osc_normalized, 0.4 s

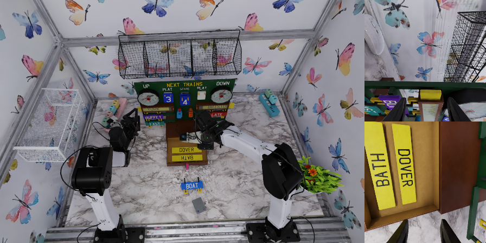R 380 -48 102, 37 20 -91, 93 -5 37, 42. L 501 254 166, 96 -27 -1, 2 0 100, 51. Camera -89 36 945, 57 0 -82, -3 -100 -2

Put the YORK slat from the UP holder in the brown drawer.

[-0.060, 0.082, -0.045, 0.013, 0.177, 0.022, 0.11, 0.000, 0.006, -0.002, 0.000, 0.000, 0.000, -0.09]
